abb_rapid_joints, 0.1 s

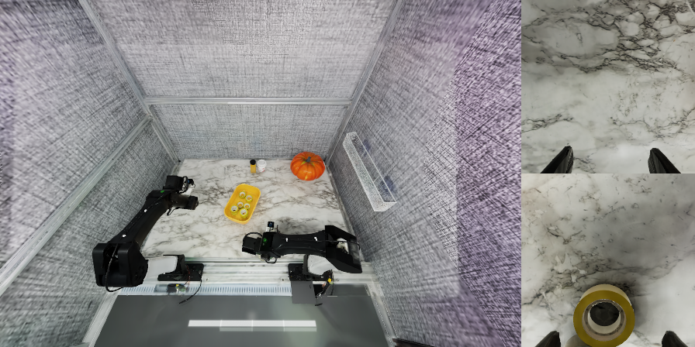R joints 77 80 44 -53 20 86, 103 -111 46, 33 -7 -94, -17 -99 2, 68. L joints 0 74 57 -50 4 7, 296 294 138, 40 -6 -91, -14 -99 0, 56. Camera -123 -70 878, 65 0 -76, 0 -100 0
T_ROB_R: MoveAbsJ [77.3,80.4,44.0,-52.7,19.6,85.9], vmax, fine, tool0;
T_ROB_R: g_MoveTo 68.1;
T_ROB_L: MoveAbsJ [-0.2,73.7,57.1,-49.6,3.6,7.2], vmax, fine, tool0;
T_ROB_L: g_MoveTo 56.1;

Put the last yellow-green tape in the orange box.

T_ROB_R: MoveAbsJ [76.2,83.9,41.0,-45.2,19.5,84.2], vmax, fine, tool0;
T_ROB_R: g_MoveTo 68.6;
T_ROB_L: g_MoveTo 55.7;
